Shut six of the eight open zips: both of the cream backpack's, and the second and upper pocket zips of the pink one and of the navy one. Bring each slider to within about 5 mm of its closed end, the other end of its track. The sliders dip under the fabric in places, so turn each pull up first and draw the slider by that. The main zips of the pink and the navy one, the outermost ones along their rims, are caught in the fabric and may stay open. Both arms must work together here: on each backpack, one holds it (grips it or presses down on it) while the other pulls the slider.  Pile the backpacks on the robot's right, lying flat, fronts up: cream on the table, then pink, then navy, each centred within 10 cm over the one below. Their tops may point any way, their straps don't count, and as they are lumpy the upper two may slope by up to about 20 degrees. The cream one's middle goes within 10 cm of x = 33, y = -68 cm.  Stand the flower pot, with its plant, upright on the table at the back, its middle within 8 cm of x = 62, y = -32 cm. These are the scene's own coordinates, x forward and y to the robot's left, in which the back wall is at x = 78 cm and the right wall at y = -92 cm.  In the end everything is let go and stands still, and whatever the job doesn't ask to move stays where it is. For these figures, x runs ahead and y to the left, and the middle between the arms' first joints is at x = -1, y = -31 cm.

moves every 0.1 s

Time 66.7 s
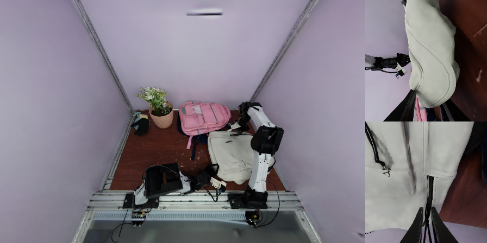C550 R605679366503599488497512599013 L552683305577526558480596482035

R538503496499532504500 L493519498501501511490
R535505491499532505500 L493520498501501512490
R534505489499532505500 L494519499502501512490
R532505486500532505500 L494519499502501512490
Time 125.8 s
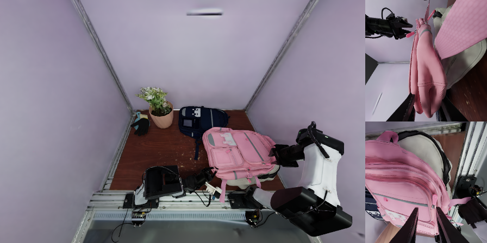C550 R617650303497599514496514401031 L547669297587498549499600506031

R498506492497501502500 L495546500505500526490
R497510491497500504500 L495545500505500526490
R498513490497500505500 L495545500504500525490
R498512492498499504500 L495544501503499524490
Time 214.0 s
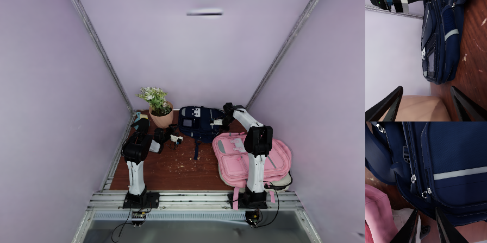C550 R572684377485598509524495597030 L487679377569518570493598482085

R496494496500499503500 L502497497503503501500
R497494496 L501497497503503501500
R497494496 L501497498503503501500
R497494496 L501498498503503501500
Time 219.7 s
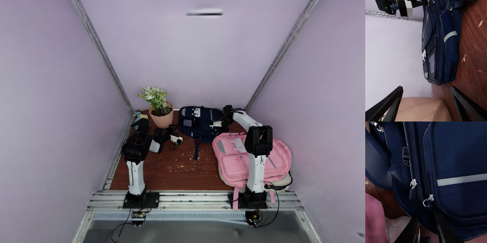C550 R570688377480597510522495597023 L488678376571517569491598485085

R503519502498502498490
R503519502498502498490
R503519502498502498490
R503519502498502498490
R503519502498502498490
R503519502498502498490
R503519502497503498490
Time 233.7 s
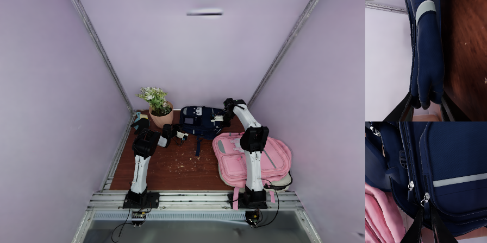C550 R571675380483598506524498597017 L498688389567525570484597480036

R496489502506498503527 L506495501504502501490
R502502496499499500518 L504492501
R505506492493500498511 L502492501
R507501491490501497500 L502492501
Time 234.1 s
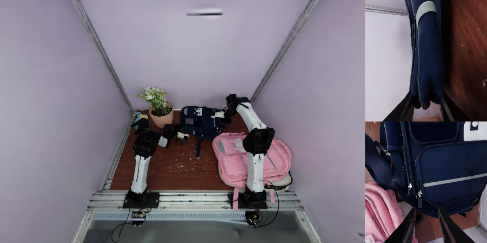C550 R569665383479596518523487596040 L498688389567525570483597481036

R507486492496501498500 L502492501
R507485489498501499500 L502492501
R511487482496502499500 L502492501
R513475483499503499500 L502493501
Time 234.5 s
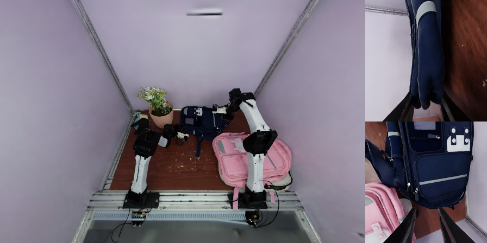C550 R569654383477594526523479595040 L498688389567525570483597481036

R523467475498509504505 L502493501
R533466466497516509505 L502493501
R544468456494521514507 L502493501
R546471455493524516500 L502493501
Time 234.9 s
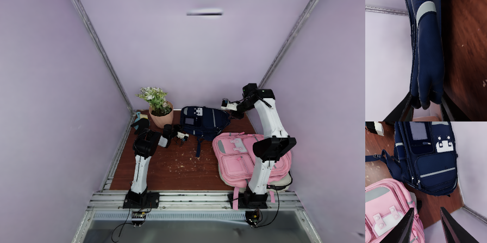C550 R578636374472589536536476590048 L499688389567525570483597481036

R542473460493525518507 L502480501504500496490
R538478461492524520500 L502467500506500494490
R536481459493524521507 L502456500508500492490
R536480458495524522500 L502444500510500490490
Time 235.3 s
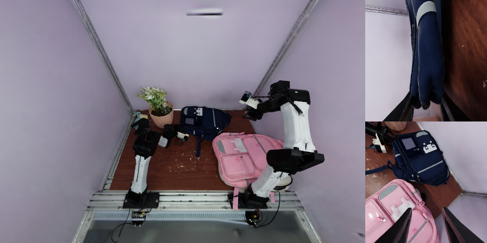C550 R592620362467581549561479577056 L499688389567525570483597481036

R533480455497524522508 L502431499513500487490
R530480454497524522505 L502420499515500486490
R525489448496526521511 L501411499518500485490
R522496445495528520508 L500403499520500484490
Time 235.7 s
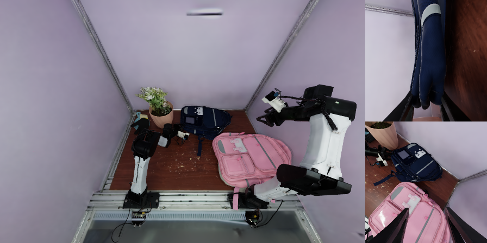C550 R602608345468571563581485557068 L500683388569522569488597481036

R520502441499530520512 L499399500522500483490
R521500442505531518508 L496397501523499483490
R522499443509532517513 L495394501525498483490
R524496446512531516509 L494389501526498482490
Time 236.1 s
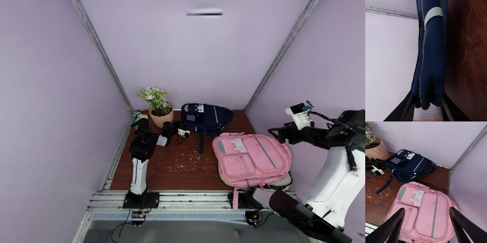C550 R607603321485558580596491525084 L501674388571516569494598484035

R519501470507520514505 L494384501528497482490
R513508491501509513500 L493381501529497481490
R506514506496500513500 L492378501530496481490
R511519507493500512500 L491376501530496481490
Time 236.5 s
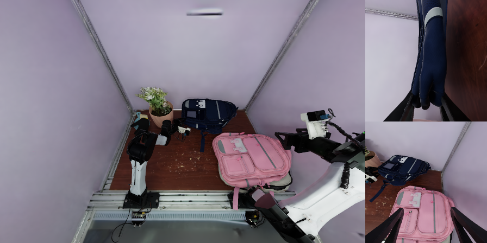C550 R608599315493549587599491513086 L503664387572507569501599489035

R511519505493501511500 L489373500531495480490
R510518504493502510500 L488370500532494480490
R510518503493502509500 L486367499533493479490
R510518503493502509500 L484365498534493479490
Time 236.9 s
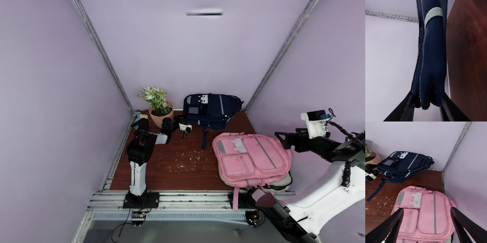C550 R608599315492549587599492514086 L506654388574499567507599493035

R510518503493502509500 L481374497533492481490
R510518503493502509500 L479384496531491483490
R510518503493502509500 L486395479528489485490
R511519503493503509500 L496405462525487487490
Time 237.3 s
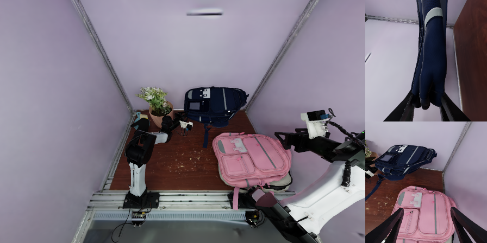C550 R609600315491550586599494514086 L507644387573491567512599501035

R509517503493502508500 L503415447523486488490
R507513502495502506500 L512427438520488490490
R505508500496502504500 L514437437518489491490
R504506499497502503500 L511443441516487491490
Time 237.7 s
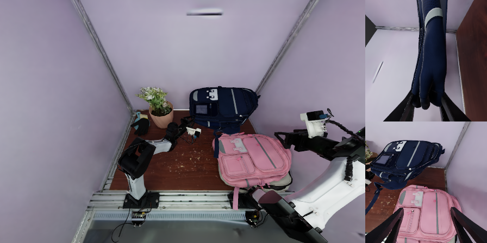C550 R610603317488552585599499514086 L519638367573488567510599506035

R503506499497502502500 L504445446515484490490
R503505499497502502500 L499443452514482489490
R503505500497502502500 L496442455513481487490
R504505499497502502500 L495442456512481486490
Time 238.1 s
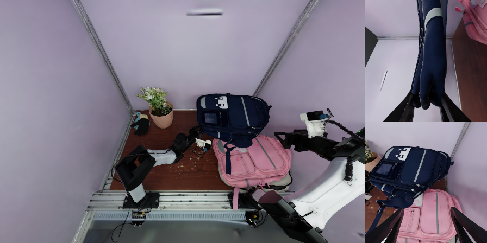C550 R610603317488552585599499514086 L531638348572491569504600509035

R504505499497502502500 L496443455512481486490
R504505499497502502500 L496444454511482485490
R504505500497502502500 L496445454509482485490
R504505500497502502500 L496446455508482484490
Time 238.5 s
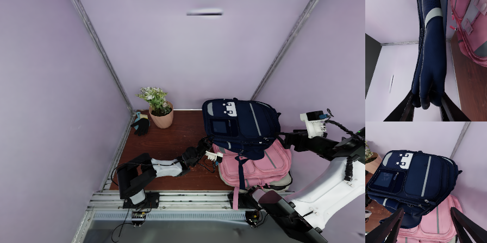C550 R610603316488552584599500514086 L542638330569491572499599513035

R504505500497502502500 L495446457507482483490
R504505499497502502500 L495445460506482482490
R505505499497502502500 L495445466505482481490
R505505500497502502500 L497446472504482479490
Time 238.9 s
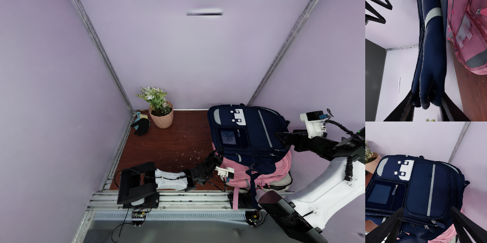C550 R610603316488552584599500514086 L549636311565491576493598518035

R504505500498502502500 L496452477502483479490
R504504500498502502500 L496458479501485479490
R504504500498502501500 L495462480500486480490
R504504500498502501500 L496464480499488480490
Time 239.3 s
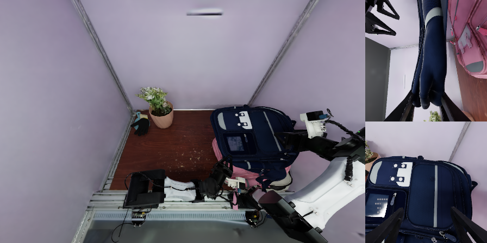C550 R610603316488552584599500514086 L555635300559487580493598521035

R504504500498502501500 L496466480499489481490
R505504500498502501500 L496468481498491481490
R505504500498502501500 L492468491498492482490
R505504500498502501500 L488469501498494483490
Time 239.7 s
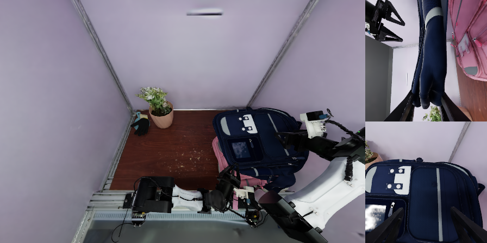C550 R610603316488552584599500514086 L559634292555485582494598521035

R504504500498502501500 L485470508498495483490
R504504500498502501500 L486471509498496484490
R504504500498502501500 L487472508498496484490
R504504500498502501500 L489472508498497485490
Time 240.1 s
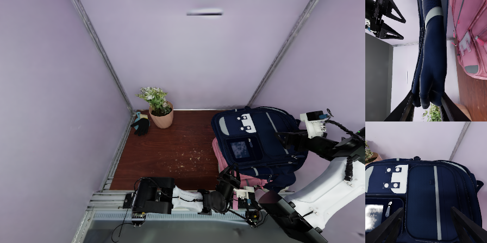C550 R610603316488552584599500514086 L558633292553485584495598521035

R504504500498502501500 L490473507499498485490
R504504500498502501500 L490473506499499485490
R504504500 L491474506499499486490
R503503500 L491474506499499486490
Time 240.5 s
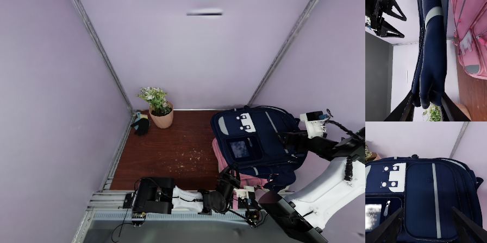C550 R611604316489553584599501513086 L558633292552484584496598521035

R502502501 L491475506499499486490
L491475506499499486490
L491475506499499486490
L491475506499499486490
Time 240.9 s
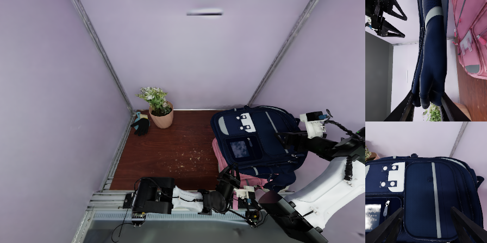C550 R611604316489554584599502512086 L557633292552484584496598521035

L491475506499499486490
L492475506498499486490
L492476506498499486490
L492476506498499486490
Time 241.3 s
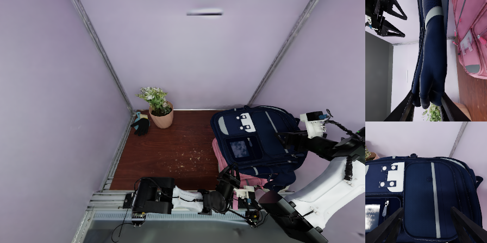C550 R611604316489554584599501512086 L557633292552484584496598521035

L492476506499499486490
L492475506499500486490
L492475506499500486490
L492475506499500486490
L492475506499500486490
L491488504494500488490
L490502502489500489490
L489515502484501491490
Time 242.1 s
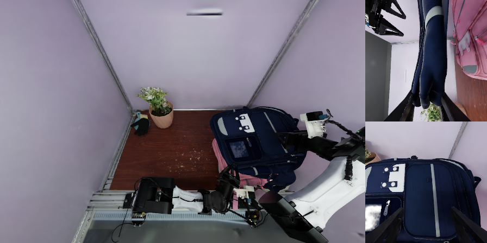C550 R611604316489554584599501512086 L557635292551487585497599517035

L487524502482500493490
L485528500481501494490
L485523499480500493490
L484517501484499490490
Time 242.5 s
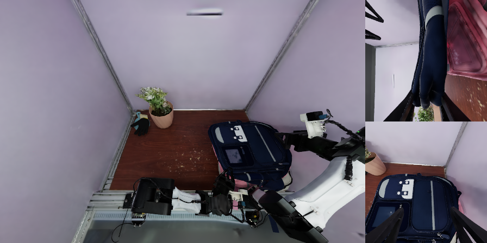C550 R611604316489554584599501512086 L557651291554503584490599502035

L485512503488497487490
R500504498494499500500 L486515504493497489490
R500509497489498499500 L488520505495497491490
R499511496488498496500 L490524505497496494490
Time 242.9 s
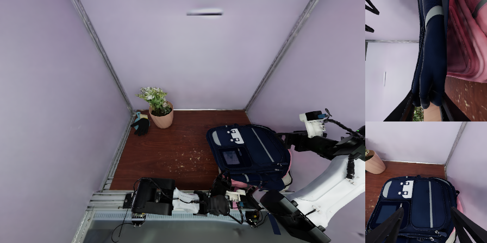C550 R612605317489558581599502512086 L555656291554506584498600495035

R497513494488497494500 L491527505498496497490
R497515493489498493500 L490527505500496501490
R496512492491498492500 L489527505501497505490
R497509493493499494500 L488524505501497507490
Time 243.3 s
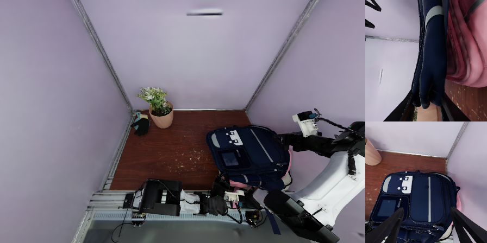C550 R612610316491566574599498514086 L556661291554504584504600493035

R497506494495499496500 L488524505502497510490
R497503495497499498500 L488526505502497512490
R496502496 L488528505502497513490
R495501496 L487527505502497513490
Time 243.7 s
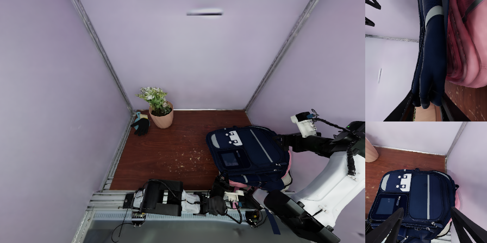C550 R613610316492568573599496514086 L556662291554504584505600492035

R495501496 L487529505503497515490
R495501497 L487531505503497516490
R495500497 L487534505503497518490
R495500497 L486535505503497519490
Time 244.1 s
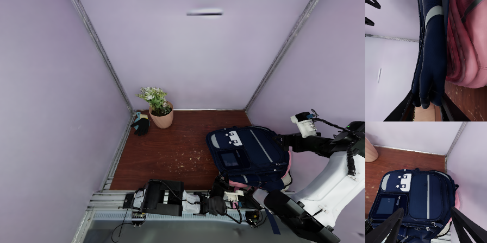C550 R613611316492569572599496514086 L556663291554504584506600492035

R495500497 L486534505503497519490
R495500497 L486534505503497519490
R495500497 L486534505503497519490
R495500497 L486534505503497519490
